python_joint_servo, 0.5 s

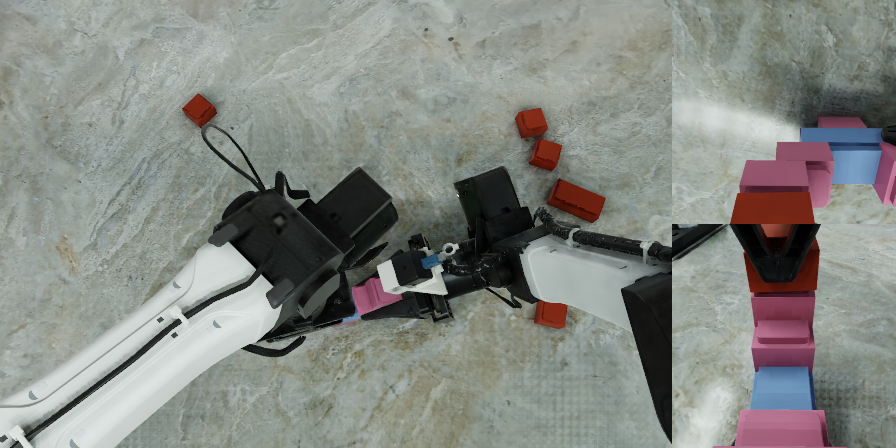R joints 19 119 54 -7 -71 -71, 272 -41 36, -22 93 -30, 97 22 -2, 31. L joints -46 112 92 -70 -1 -61, 253 38 100, -1 1 -100, 23 -97 -1, 31. Camera 152 2 742, 29 -1 -96, -4 -100 0
right.servo_j([0.340, 2.078, 0.940, -0.121, -1.240, -1.234])
right.gripper.move(0.031)
left.servo_j([-0.810, 1.953, 1.610, -1.226, -0.012, -1.062])
left.gripper.move(0.031)

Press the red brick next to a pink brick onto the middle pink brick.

right.servo_j([0.340, 2.078, 0.940, -0.121, -1.240, -1.236])
right.gripper.move(0.000)
left.servo_j([-0.810, 1.963, 1.621, -1.233, -0.010, -1.061])
left.gripper.move(0.056)
